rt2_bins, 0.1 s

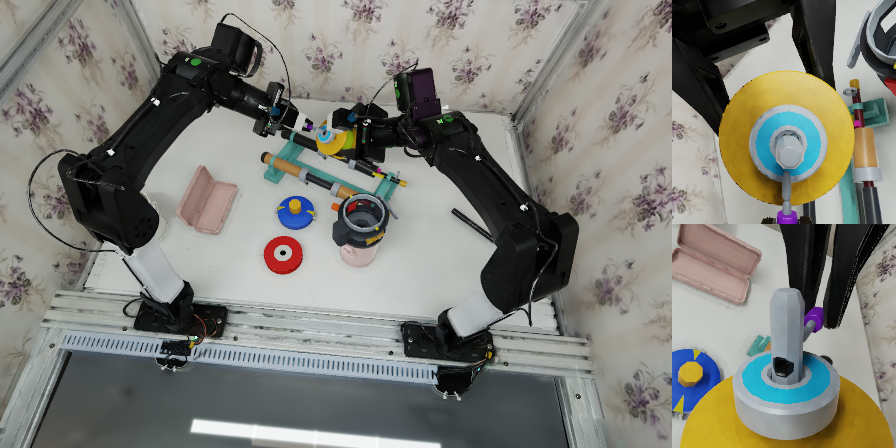R 336 -24 282, 28 82 -51, 87 0 49, 60. L 341 50 305, 11 -84 -53, -72 30 -62, 8. Camera -188 -47 839, 50 3 -87, 9 -100 2

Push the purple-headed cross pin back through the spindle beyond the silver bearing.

0 128 128 128 128 128 128 107 127 127 129 128 128 127 251
